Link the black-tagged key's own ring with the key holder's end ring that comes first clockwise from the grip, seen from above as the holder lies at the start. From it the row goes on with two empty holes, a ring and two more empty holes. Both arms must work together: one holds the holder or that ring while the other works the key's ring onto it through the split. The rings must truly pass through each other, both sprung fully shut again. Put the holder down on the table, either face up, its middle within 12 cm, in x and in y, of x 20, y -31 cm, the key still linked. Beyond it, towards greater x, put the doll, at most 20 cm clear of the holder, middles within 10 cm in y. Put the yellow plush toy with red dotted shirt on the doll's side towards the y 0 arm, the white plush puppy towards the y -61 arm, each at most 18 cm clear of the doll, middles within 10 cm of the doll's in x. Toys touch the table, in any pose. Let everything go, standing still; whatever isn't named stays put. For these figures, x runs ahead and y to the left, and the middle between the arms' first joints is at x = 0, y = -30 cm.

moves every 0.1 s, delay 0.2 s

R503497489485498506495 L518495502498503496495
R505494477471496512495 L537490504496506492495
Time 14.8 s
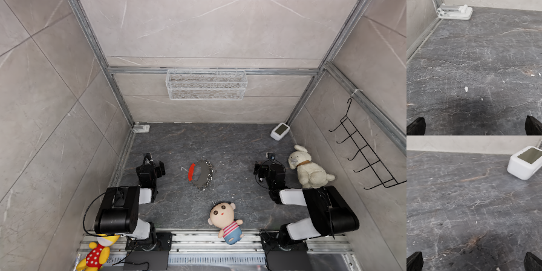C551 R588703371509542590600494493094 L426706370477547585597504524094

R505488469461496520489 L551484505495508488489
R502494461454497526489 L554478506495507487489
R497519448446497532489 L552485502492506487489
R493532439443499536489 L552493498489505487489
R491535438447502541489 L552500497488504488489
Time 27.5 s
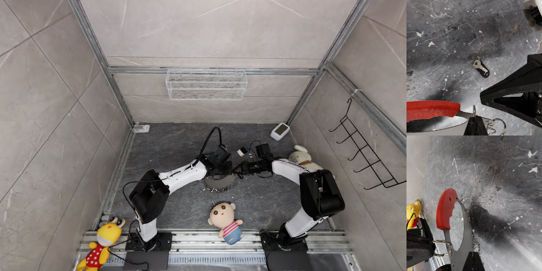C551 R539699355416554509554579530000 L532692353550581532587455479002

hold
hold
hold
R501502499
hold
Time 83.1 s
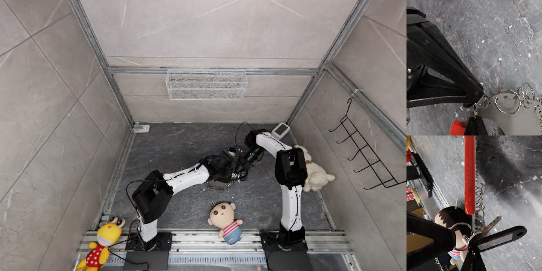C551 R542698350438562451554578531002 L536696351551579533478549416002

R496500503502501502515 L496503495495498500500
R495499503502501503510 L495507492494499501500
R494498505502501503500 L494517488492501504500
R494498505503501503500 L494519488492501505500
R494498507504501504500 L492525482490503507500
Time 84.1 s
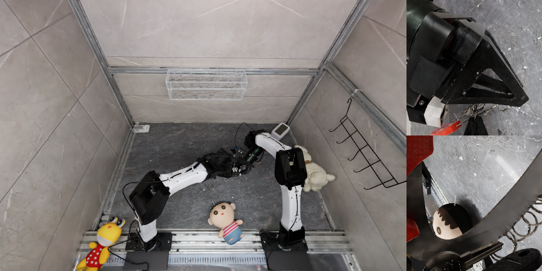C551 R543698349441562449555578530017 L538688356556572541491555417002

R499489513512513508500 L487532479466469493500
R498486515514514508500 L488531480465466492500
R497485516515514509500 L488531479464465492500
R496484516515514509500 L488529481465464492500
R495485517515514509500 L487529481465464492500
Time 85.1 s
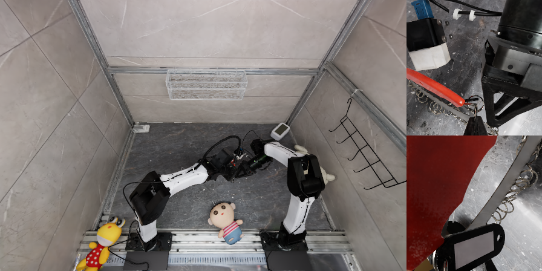C551 R543700348426562473556578528017 L539689353557573536567484428002

R498483513507504506500 L484528486490496509500
R498482511507504506500 L484528486492498510500
R498482511507503506500 L484528486493499510500
R498484509506502505500 L485527487493500510500
R498490506504501503500 L486523489494500509500
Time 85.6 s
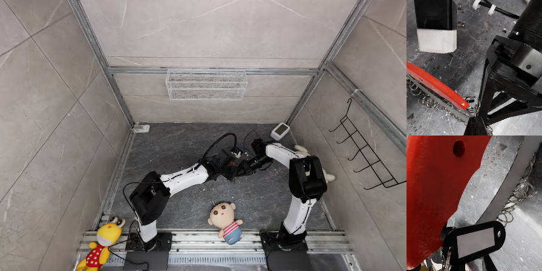C551 R542699350424562477555578530017 L538690352557574536571479432002

R499495504 L489517492496500508500
R500498502 L492512496497500506500
R500498502 L494509497498500504500
R500498502 L497507499
R500499501 L499505500
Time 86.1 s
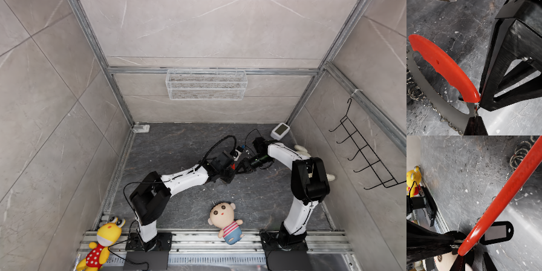C551 R542696351422560480553579531017 L535695349551579532572481433002

R501499501 L500503502
L501501502
L501500502
L501499502
R501501498 L501499502
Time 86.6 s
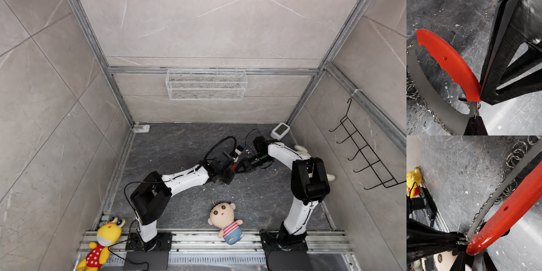C551 R542696352422560481553579532017 L535696348550581531572481433002

R501501498 L501499502
R501501498 L501499502
R501501498 L501499502
L501498502
L501498501
L501498501
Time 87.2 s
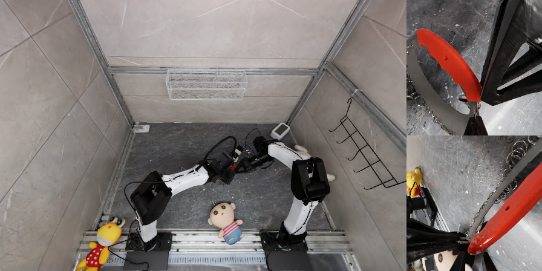C551 R542696352422560480553579532017 L535696349550581531572481433002

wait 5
R504500500501502500500 L503499501500502500500
R508500501501504500500 L506499502501504500500
R512500502501507501500 L511499503501507500500
R514501503501510501500 L515497505501509500500
R515503504501512501500 L519493507502512499500
R515502506501513501500 L520492508502514499500
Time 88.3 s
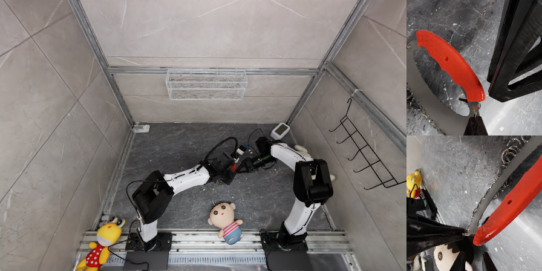C551 R546695352421560485554578530017 L537698349551581530569483430002

R514502510502514502500 L518493508501515500500
R513502512502515502500 L516494509500515500500
R512502512501515502500 L514495509500515501500
R510501513502514502500 L513496508500514501500
R506501512502511502500 L509496504499511501500
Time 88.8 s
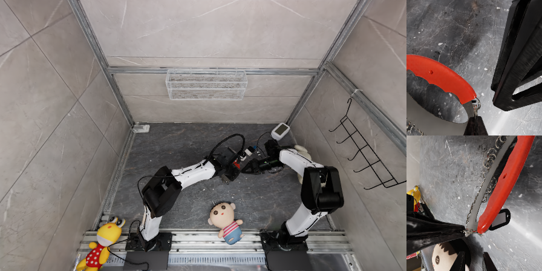C551 R553695352420560500559578521017 L544697353555580524556485419002

R504502511501509502500 L506496503499510500500
R504502511501508502500 L505496502499509500500
R504502511501509502500 L506496504499509500500
R504502509501508502500 L505496504499508500500
R503501509502507501500 L504496504499508500500
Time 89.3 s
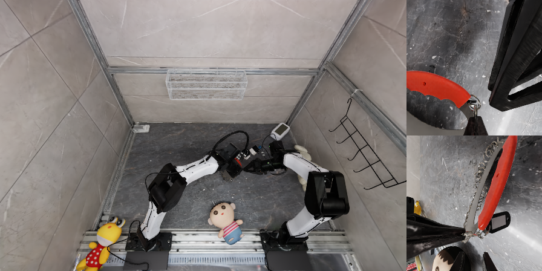C551 R556696355420559511560578515017 L548697356557580518546487412002

R503501510502507501500 L504496504498507500500
R503502510502507501500 L504496505498507500500
R503503508501506501500 L502496503498505500500
R502503507501504501500 L500496499498503500500
R501502506 L499496498498502500500
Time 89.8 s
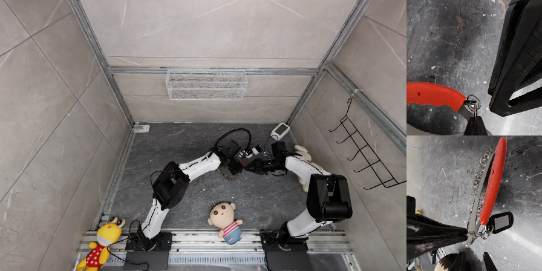C551 R557695357421559516560579512017 L550697359558580515540488409002

R500502505 L499496498
R500502504 L499496498
R500502504 L499496499
R500502503 L500496499
R500502502 L500496500
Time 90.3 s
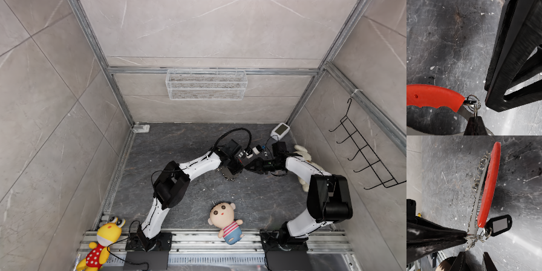C551 R557695358421558518560579512017 L550697358558581513539487409002

R500502501 L501498500
hold
hold
hold
hold
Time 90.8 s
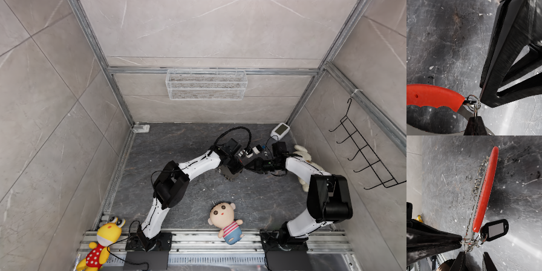C551 R557696358421558519560579512017 L550696358558580512538486409002

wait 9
R498502498499506497500 L499500500502499495500
R498503498500513495500 L498500500504498491500
R497501498501521491500 L496501498506497485500
R496492504505527489500 L496491499508497480500
R497489511507529488500 L502476503511496475500
R499491515507532489500 L507468506513496472500
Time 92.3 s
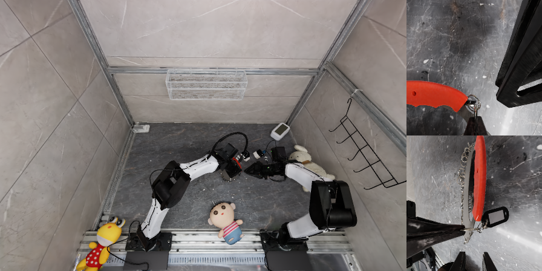C551 R556699353428565527567574499017 L547705356562578513539484409002

R502494517506527491500 L509468506512497476500
R503494518506523494500 L509469505510498480500
R504493519506516496500 L508469505508499485500
R501492517506511498500 L506471503506499488500
R500490514506506499500 L503474501504500491500
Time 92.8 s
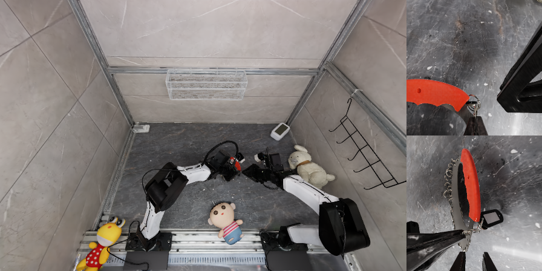C551 R555701354446572544573566482017 L548704357575563522539485409002

R499490511506504500500 L501477498503500493500
R499491509505502500500 L500480497502500494500
R498491508505502500500 L500482498502500495500
R498491507505501500500 L501489499501500497500
R498491507505501500500 L500497499
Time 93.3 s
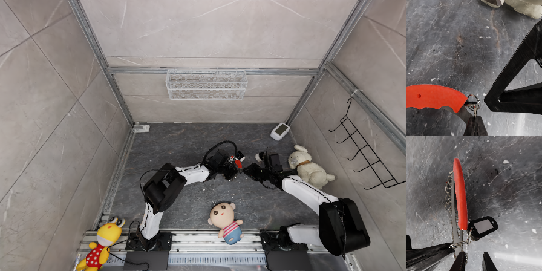C551 R556701356449572547573565479017 L548698358579556524538486409002

R498492506505501500500 L499503499
R498492505504500500500 L499504499
R498493504503500501500 L499504499
R498494503 L499504498
R498494502 L499504498
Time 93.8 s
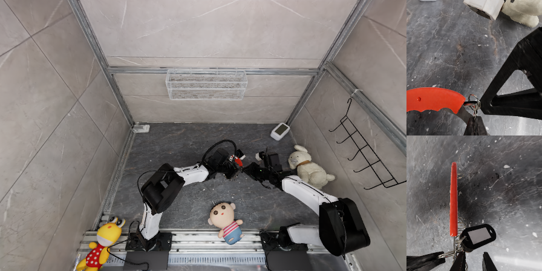C551 R556700357450572549573565480017 L549696358580555525538486409002

R498495502 L499504498
R499496502 L500504498
R499497501 L500504498
R499498501 L500503498
R499498501 L499503499
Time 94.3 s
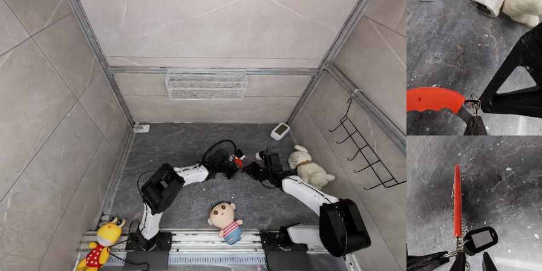C551 R556699357450571550573566480017 L549696358580555525538486409002

L499503499
L499503499
L499503499
L499502500
hold
hold
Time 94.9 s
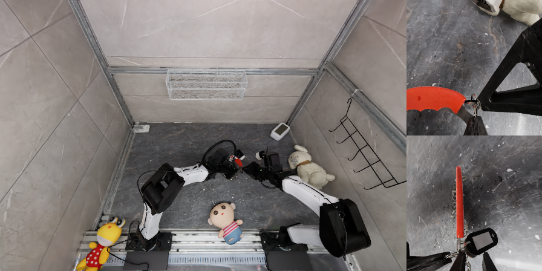C551 R555699357450570550573566481017 L548697358580556524538485409002

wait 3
R502498499
R503495497
R503494497506497503500
R502495496511494506500
R502500495515492508500
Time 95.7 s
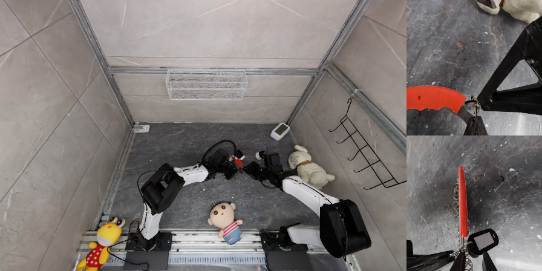C551 R555696358447566552571569485017 L548697357579556524538485409002

R502507494515491508500
R499505496516491509500
R497500500518490509500
R498501501514493506500
R499504500508495503500
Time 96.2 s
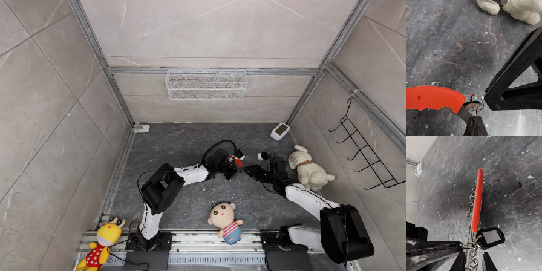C551 R555695357435550558563578503017 L548697357579556524538485409002

R500505498504497500500
R502509497
R503514496
R504515495497501498500
R504515495496501498500
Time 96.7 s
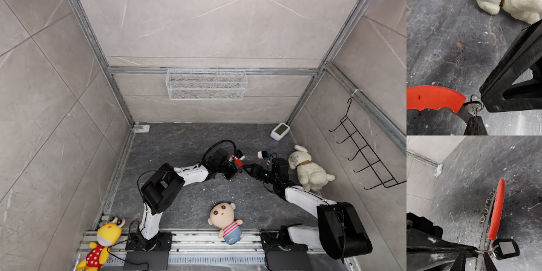C551 R554693358431541559559579514017 L548697357579556524538485409002

R503511496497501499500
R502506499
R501504499
hold
hold
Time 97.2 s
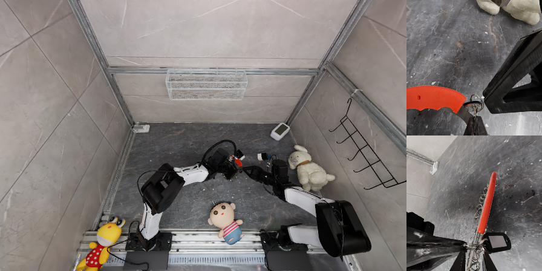C551 R554696357431544558560579511017 L548697357579556524538485409002

hold
R501502502
R501504503
R500505504
R499504504
R499501504
R499499503
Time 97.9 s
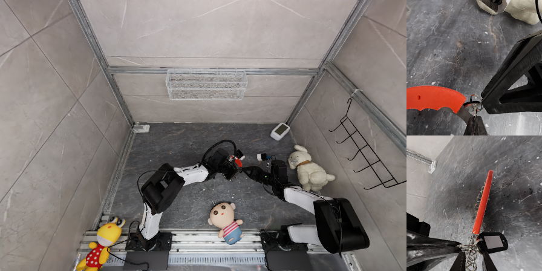C551 R554698357431544558560579511017 L548697357579556524538485409002

R499498502
R499498501
hold
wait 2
R500499501500500500495
R501500501500500500495
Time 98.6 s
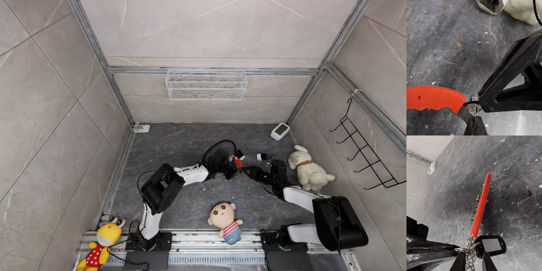C551 R554698358432544559561579511016 L548697357579556524538485409002

R501500501500500500492
R500500500500500500495
hold
hold
hold
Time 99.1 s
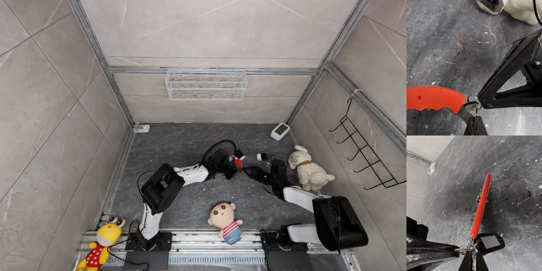C551 R554698358432544559561579511005 L548697357579556524538485409002

hold
R500500500500500500495
R500500500500500500495
hold
hold
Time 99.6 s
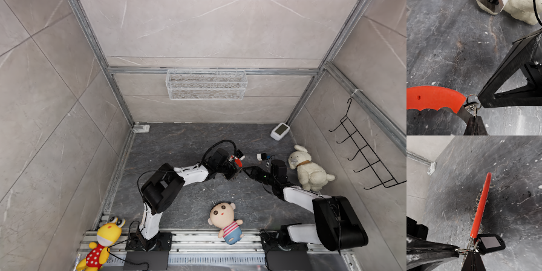C551 R554698358432544559561579511001 L548697358579556524538485409002

hold
R500500500500500500505
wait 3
R500499499
R500498498
R501497498
R501496497
R501497497
R500497497
R500497497500499500517
R500497497500499500517
R500497497500499500512
R500498497
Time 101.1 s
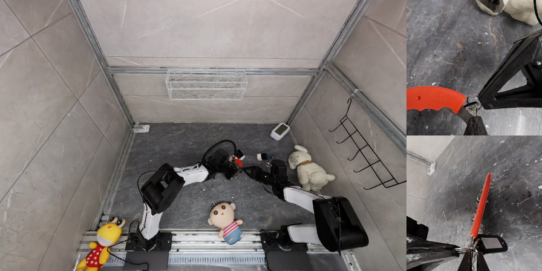C551 R555698358432544559561579511017 L548697358580556524538485409002

R500499498
hold
hold
hold
hold
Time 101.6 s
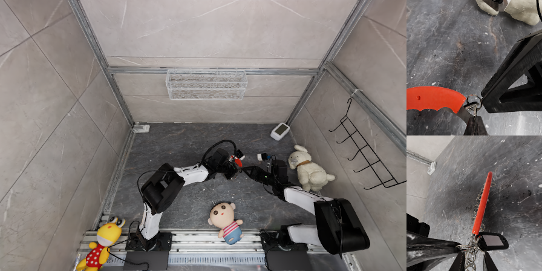C551 R555697357432544558561579511018 L548697358580556524538485409002

hold
hold
hold
R499500502500501500495
R498501503500501500495
R498502504
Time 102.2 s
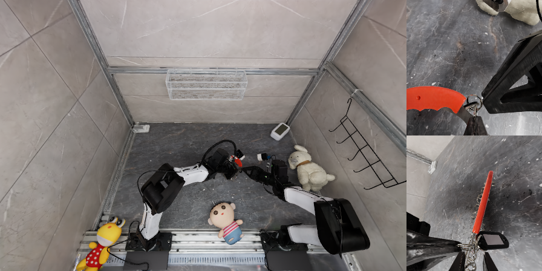C551 R555697357432544558561579511015 L548697358580556524538485409002

R498502506
R498502506
R499502506
R499501506
R499501505
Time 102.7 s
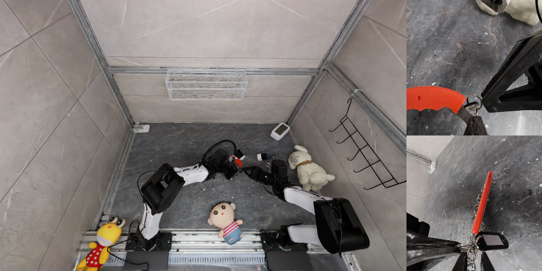C551 R555698357432544558561579511014 L548697358580556524538485409002

R499501505
R499501505
R499501505
R499499504
R499498503
R500497503
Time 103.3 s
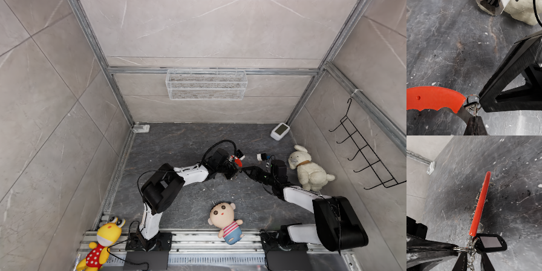C551 R554699358432545558561579510014 L548697358580556524538485409002

R500498502
R500498502
hold
hold
hold
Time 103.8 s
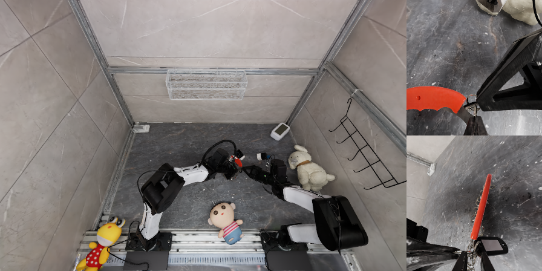C551 R554698358433544559561579511014 L548697358580556524538485409002

hold
hold
R500501499499499500495
R500501499500500500495
hold
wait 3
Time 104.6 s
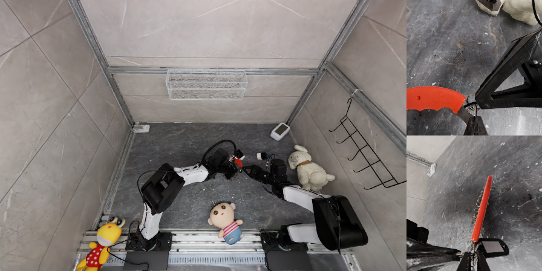C551 R554698359433544559561579511007 L548697358580555524538485409002

R500501499499500500495
R500501499499500500495
hold
R500501498
R500501499
R500501499499500500505
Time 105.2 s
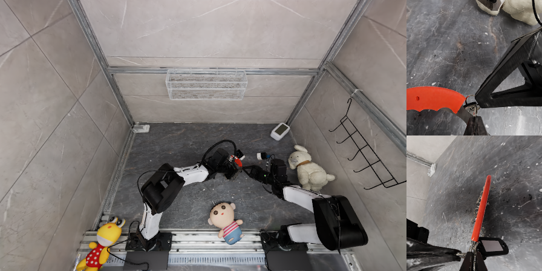C551 R554698359432544559561579511004 L548697357579556524538485409002

hold
hold
R500502499
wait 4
R501502499498499500500 L498503501500501505500
R502503500497498499500 L496505503499502509500
R502503500496496499500 L494505505500503513500
R501503499496495499500 L493505507501504515500
R500504496495494499500 L491505509502504516500
R500507494494493499500 L489506510502504517500
R499508492489488499500 L490505510507508518500
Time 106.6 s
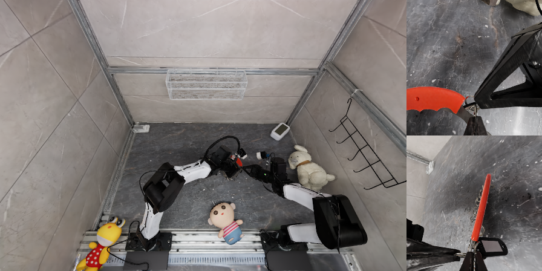C551 R555697359432546557561578510004 L549697358574565520536487408002

R498508490484483499500 L490505511511513519500
R498508488481480498500 L491503511515516520500
R498510483479478498500 L492503510517519521500
R498512478477477498500 L492503507518520517500
R498512474476476498500 L494502506520522513500
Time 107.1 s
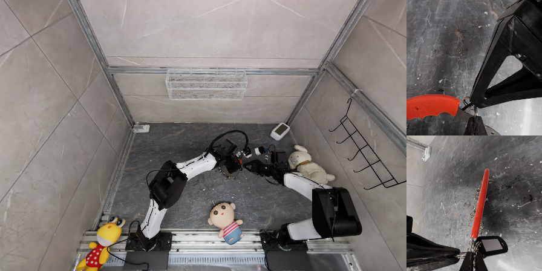C551 R555696363427554541563577510004 L550695362564575516524500403002

R498512472475476498500 L496499506521522509500
R500511473475477498500 L500495508522522506500
R502509474476478497500 L503491509522522504500
R503508474477478497500 L505488509522523503500
R504507475477478496500 L507485508522523502500
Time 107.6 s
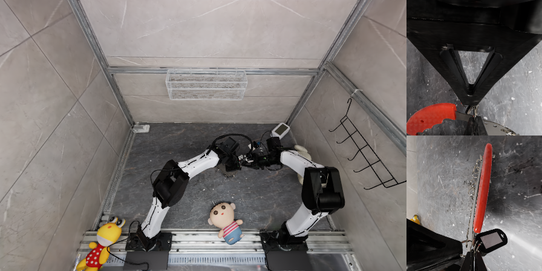C551 R554697364422562505562577512003 L548697362558580516495523403002

R504506477478477496500 L509483507522523501500
R504506477483483496505 L508484507517518499500
R506507477488488497500 L508485505512512498500
R505506478492493497500 L507485504508507497500
R504506482492495497500 L506486506507504496500
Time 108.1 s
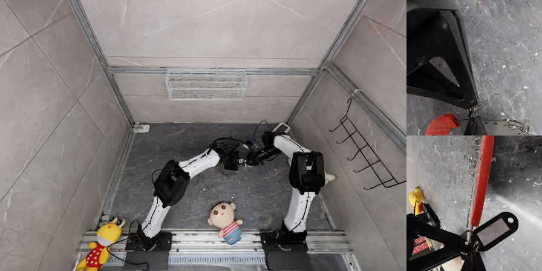C551 R554697362424562482561578512002 L549697362558580515474536411002

R503506485492496497500 L505485509506502496500
R503506485492497497500 L505485510506501495500
R503506486492498498500 L504486510505500496500
R502505488493498498500 L504486511505499496500
R501505489493499498500 L504486511505498496500
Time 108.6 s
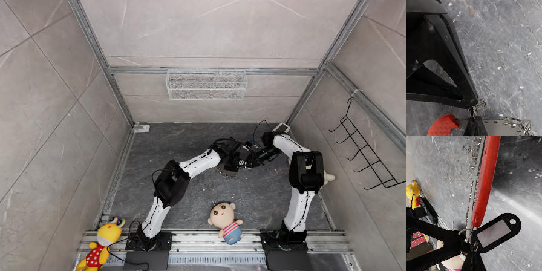C551 R555697361425563479561578513002 L550697361559580514470537412002

R501504491494499498500 L504485513506498496500
R501504492495499498500 L504486513506498496500
R501504492495499498500 L505486512506498496500
R501504491495500498500 L504487512505498496500
R502505491494500498500 L504488511505498496500
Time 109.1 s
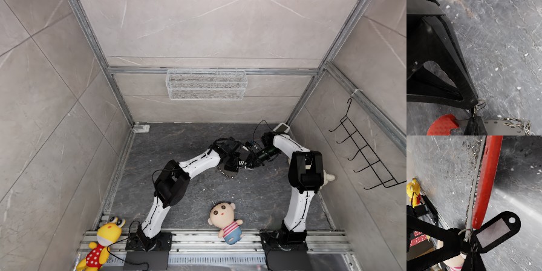C551 R555697361425562478561578513002 L550696361559580513469537412002

R502505491494500498500 L504488511505498496500
R501505491494500498500 L504488511505498496500
R501505490494500498500 L503488511505498496500
R501505490494500498500 L503488511505498496500
R501505490494500498500 L504488511505498496500
R501504493496500498500 L502492508502497497500
R501503495497500499500 L501496504500496498500
R501502496498500499500 L500499501497495499500
R500501498499500500500 L498503498495494500500
L498503498495494500500
R500501498 L498503498496495500500
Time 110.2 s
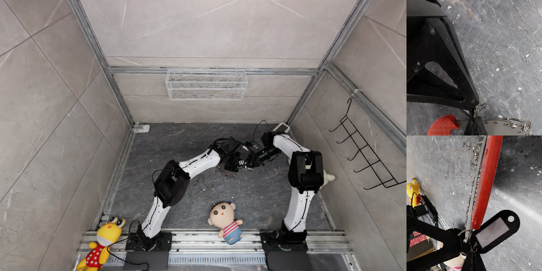C551 R555697361425562478561578513002 L550696361559580513471536411002

R500501498499500500514 L498503498497497500500
R500501498499500500514 L498503498497497500500
R500501499499501500509 L498504497497498501500
R497498503 L495512484492500504500
R497497506503501502500 L492522475489502507500
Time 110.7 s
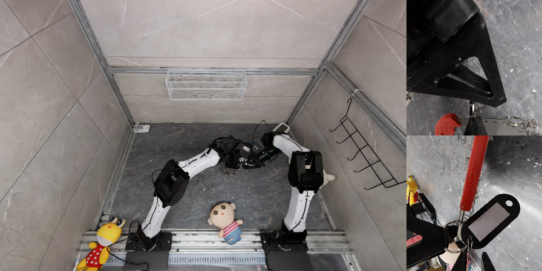C551 R556699358427564475563577511015 L552691368563574522479544412002

R497496507504501502500 L490523476489502508500
R499494508504502502500 L489523477490502508500
R502492508503502502500 L489521479491502507500
R503491507511512504500 L490517483490499505500
R504490506519522506500 L492508490490496503500
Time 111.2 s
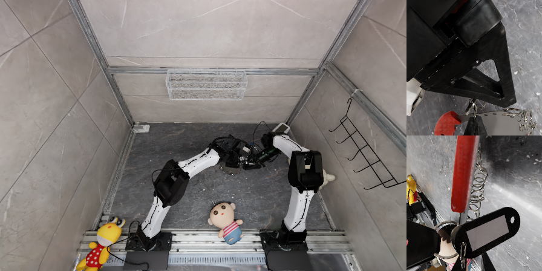C551 R556699358427564476563577511015 L550696363560578517477537410002

R503488506526531508500 L495501496491493500500
R502482519534535508500 L497498498492492499500
R500481531538537509500 L498497499492492499500
R499482536538538509500 L498497499492491499500
R499480538539539510500 L498496500492491498500
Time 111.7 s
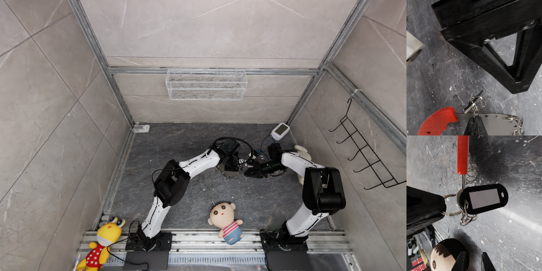C551 R556701350423563510564577506015 L549698361558580513483528405002

R500477537541541509500 L498495501492491498500
R501472536536533507500 L499495501495493498500
R504466536531526506500 L500495500497496499500
R506460536526518506500 L500495501
R507458536521512505500 L500495502
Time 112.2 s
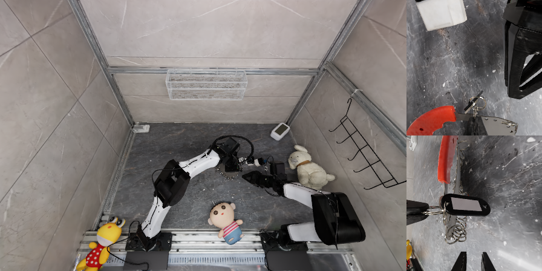C551 R555706351432553551562578503015 L549698360558581512493520402002

R505465526517508503500 L499495502
R504472519513506502500 L500495502
R504475516512504501500 L500495502
R503480512510503501500 L501494501
R502486509507502501500 L501494502
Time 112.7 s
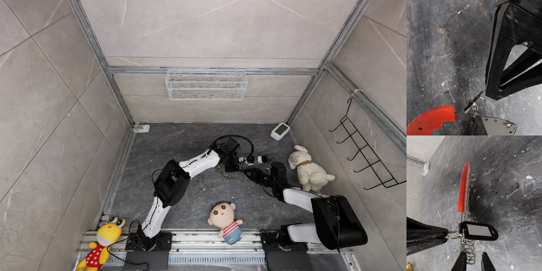C551 R556700357435545560561579506015 L548698360558581511493519402002

R500491506505501500500 L501494502
R500495503 L502494502
R500498501 L502496502
L501497501
hold
